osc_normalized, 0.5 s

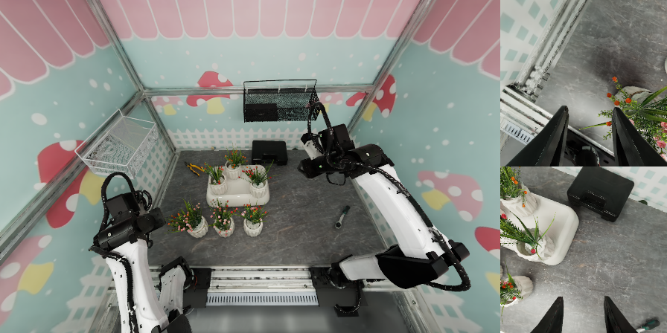R 333 -170 318, 55 25 -80, 42 -91 1, 39. L 172 411 199, 45 26 -85, 51 -86 0, 39. Camera -56 44 796, 63 0 -77, -1 -100 0

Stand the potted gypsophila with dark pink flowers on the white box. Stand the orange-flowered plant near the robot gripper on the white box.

done
